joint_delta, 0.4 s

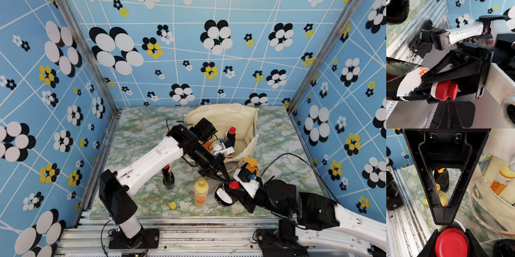R joints 71 38 46 -36 14 7, 127 -76 263, 51 72 -47, 82 -58 0, 32. L joints -47 97 97 -70 63 -23, 135 -51 301, -54 -73 -43, -24 -36 90, 0. Camera -112 63 898, 62 0 -79, 0 -100 0

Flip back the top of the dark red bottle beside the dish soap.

R500500500497497500468 L458494472613470396500
